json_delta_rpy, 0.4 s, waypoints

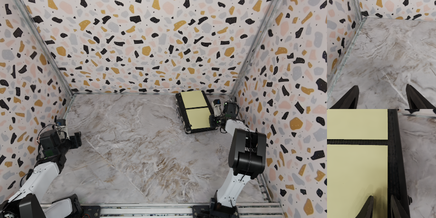R 475 -366 83, 68 12 -73, 16 -99 -1, 24. L 329 384 135, 85 12 -52, 14 -99 0, 70. Camera -125 -54 887, 64 -2 -77, -1 -100 2

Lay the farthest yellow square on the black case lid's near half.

{"right": {"position": {"x": -46.4, "y": 9.6, "z": 62.8}, "rotation": {"roll": -0.4, "pitch": -0.8, "yaw": -0.1}, "grip": 0.77}, "left": {"position": {"x": -0.1, "y": 0.0, "z": -0.1}, "rotation": {"roll": -0.1, "pitch": 0.0, "yaw": 0.0}}}
